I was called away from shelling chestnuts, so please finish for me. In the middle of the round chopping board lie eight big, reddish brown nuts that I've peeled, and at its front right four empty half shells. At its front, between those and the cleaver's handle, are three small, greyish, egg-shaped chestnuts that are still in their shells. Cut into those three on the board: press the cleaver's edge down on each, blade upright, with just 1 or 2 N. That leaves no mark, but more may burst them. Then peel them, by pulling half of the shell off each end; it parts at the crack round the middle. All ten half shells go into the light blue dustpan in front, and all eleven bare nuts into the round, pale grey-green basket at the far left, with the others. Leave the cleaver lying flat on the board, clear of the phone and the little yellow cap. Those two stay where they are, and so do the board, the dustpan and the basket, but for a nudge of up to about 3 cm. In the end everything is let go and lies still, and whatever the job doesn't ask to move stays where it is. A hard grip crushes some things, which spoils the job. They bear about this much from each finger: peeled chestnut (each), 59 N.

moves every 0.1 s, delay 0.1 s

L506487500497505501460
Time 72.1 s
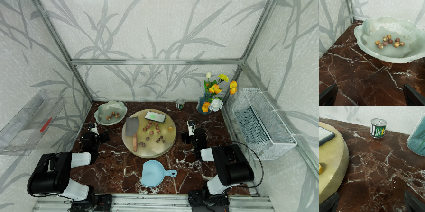C549 R547707377485547587597491521097 L396704374481544588597497522097

L512473500495510502460
L522463502493515504460
L529459505493518504476
L538477501489519505485
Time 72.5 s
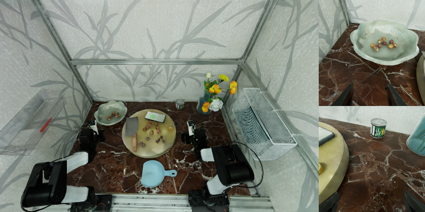C549 R547707377485547587597491521097 L399696374487545588599499515044

L545495496485519505500
L549505494485519505500
L547503496487518505500
L546499498489518505500
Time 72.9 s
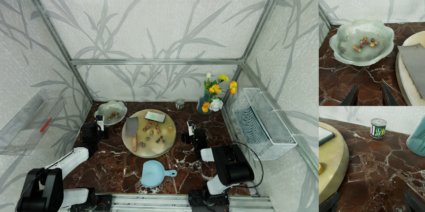C549 R547707377485547587597491521097 L415692375503556583600504493035

L546497500490518505500
L546499500490518505500
L546501499489517505500
L545501499489517505500
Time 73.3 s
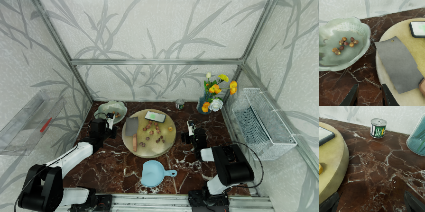C549 R547707377485547587597491521097 L428691375514562577597507476035

L545501499490517505500
L545500499490518505500
L545501498490518505500
L546500498490518505500
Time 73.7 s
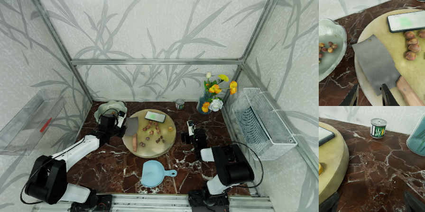C549 R547707377485547587597491521097 L442692376524570567591508459035

L546500497490518505500
L546500496489518505500
L545501496489518505500
L545502495489518505500
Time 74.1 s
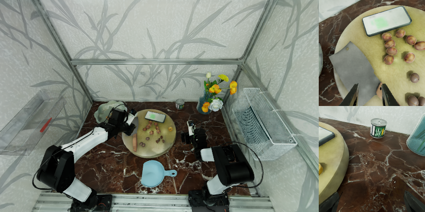C549 R547707377485547587597491521097 L459691378533577554580507441035

L544503494489518505500
L544506493488518505500
L540507493489517505500
L529507492491514504500
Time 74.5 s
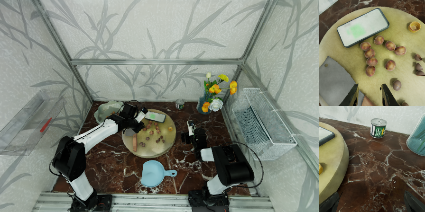C549 R547707377485547587597491521097 L474692379538583541569504428035

L521511490491512504500
L516513491492511504500
L516513494493510503500
L515512494494510502500
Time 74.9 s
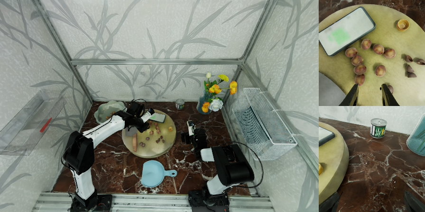C549 R547707377485547587597491521097 L479695378539586532561502421035

L513509494495508502500
L509507495496506501500
L507506496497504500500
L505508496498503500500
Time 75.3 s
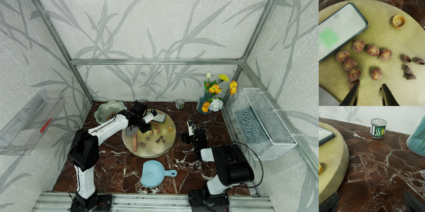C549 R547707377485547587597491521097 L482698377539588528557500418035

L504510496498503500500
L504511496498502500500
L504511496498502500500
L503511496498502500500
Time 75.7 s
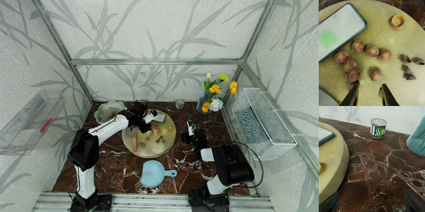C549 R547707377485547587597491521097 L482698377540588528557500418035

L503509496498502500500
L503508496498502500500
L503508496498502500500
L503508496498502500500
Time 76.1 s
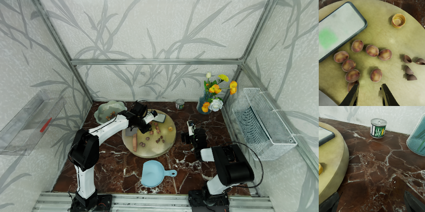C549 R547707377485547587597491521097 L482699377540587528557500418035

L503507496498502501500
L502505497
L502502498
hold
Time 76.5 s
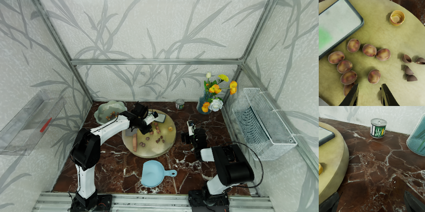C549 R547707377485547587597491521097 L483701376540588526555499417035

hold
hold
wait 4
L500498501
L500498501
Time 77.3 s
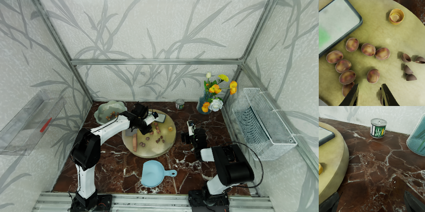C549 R547707377485547587597491521097 L482701376539588525555499417035

L500498501
L506504502500501499500
L511509502
L511510502
L508506502
L505500503
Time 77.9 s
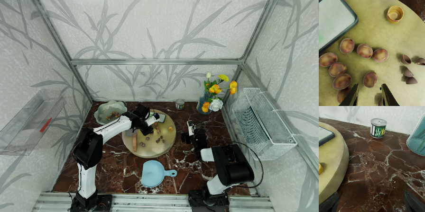C549 R547707377485547587597491521097 L485705375539589522554498416035

L503497505503500498500
L502497505502500498500
L502497505
L501498503
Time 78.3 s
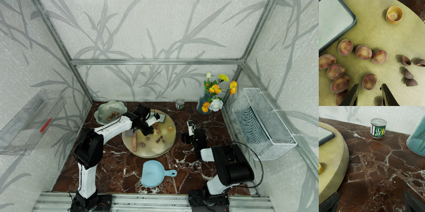C549 R547707377485547587597491521097 L485704376539589523554498416035

L501504503
L500509502
L500513500
L498515498
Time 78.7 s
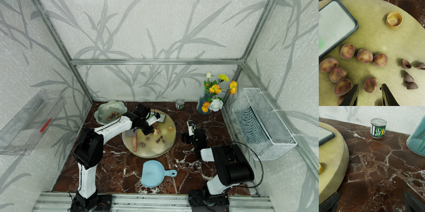C549 R547707377485547587597491521097 L486704377541587526554499416035

L497518496
L496519496
L496520495
L496521495
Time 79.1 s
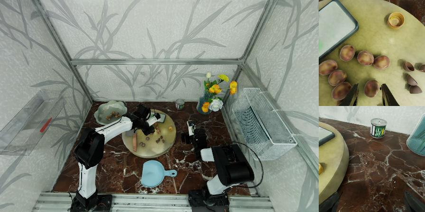C549 R547707377485547587597491521097 L486706377542587526554500416035

L496520495
L496516496
L496513496
L496511496
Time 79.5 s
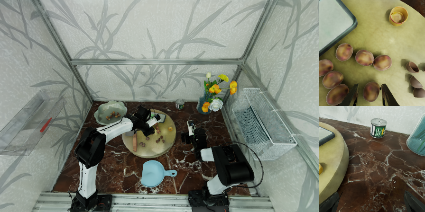C549 R547707377485547587597491521097 L486708377542587526554500416035

L496511495
L495511495498500502500
L496510495
L497506497499500501495
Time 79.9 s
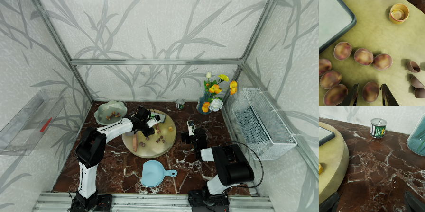C549 R547707377485547587597491521097 L486710377541588525554499416035

L499503499499500501495
L499500500500500500492
L500499500500500500492
L500499500500500500492
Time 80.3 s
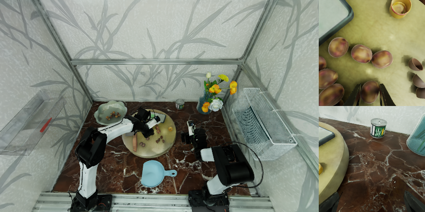C549 R547707377485547587597491521097 L485711376540588524554498416026

L500498500500500500492
L500499500500500500495
L500499500500500500495
L500499500500500500506
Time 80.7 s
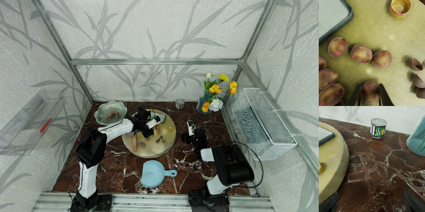C549 R547707377485547587597491521097 L485711376540588524554498416026

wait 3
L500484500
L499469499
L499454499
L500458500
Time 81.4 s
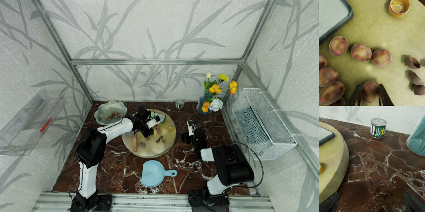C549 R547707377485547587597491521097 L485709376539589523554498416026

L495454501502497499500
L489451502502494499500
L481449508503492499500
L473447515504490499500
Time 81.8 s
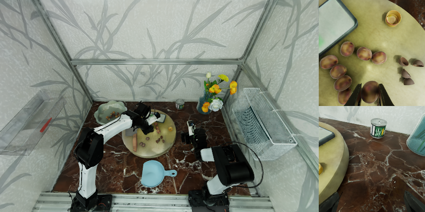C549 R547707377485547587597491521097 L485701376539589523554497416026

L461458520505488499500
L455469521504488500500
L454480520503488500500
L455487519503489500500
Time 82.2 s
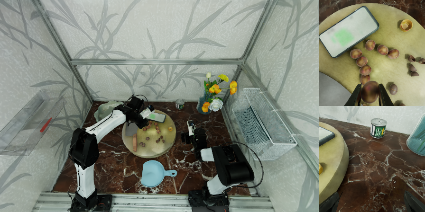C549 R547707377485547587597491521097 L475692383537588529562499422026

L457490518504490500500
L457491517504491500500
L458490519505491500500
L459488521506491499500
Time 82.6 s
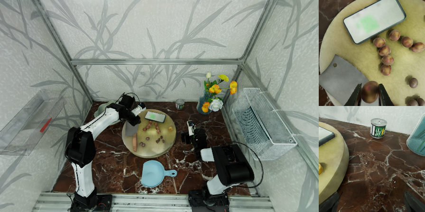C549 R547707377485547587597491521097 L462694388533589531571498429026

L460489522507491499500
L460490522506492500500
L460491522506492500500
L460493522506492500500
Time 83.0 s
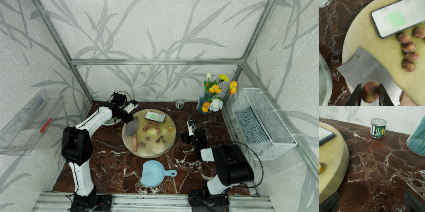C549 R547707377485547587597491521097 L447694395529588537578500438026

L460494524506492500500
L460496525505492500500
L461499526505492500500
L461500527504492500500
